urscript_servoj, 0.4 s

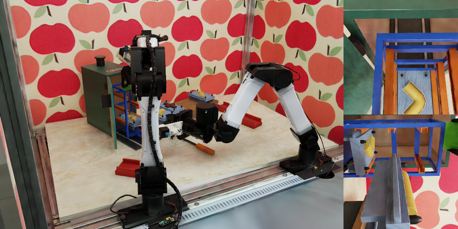R joints 70 120 56 64 51 -91, 291 115 147, 95 32 -1, 0 1 100, 14. L joints -21 101 100 -52 -27 -31, 450 215 249, 66 23 -71, 33 -94 0, 46. Camera -699 577 632, 83 -40 -40, -43 -90 0
servoj([1.2205, 2.0949, 0.9794, 1.1188, 0.8869, -1.5820]) # right
rq_move(216) # right
servoj([-0.3625, 1.7564, 1.7442, -0.9019, -0.4732, -0.5368]) # left
rq_move(129) # left

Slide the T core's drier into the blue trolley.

servoj([1.2239, 2.1710, 1.0494, 1.1415, 0.8939, -1.5838]) # right
rq_move(255) # right
servoj([-0.3666, 1.7427, 1.7302, -0.9034, -0.4681, -0.5428]) # left
rq_move(173) # left
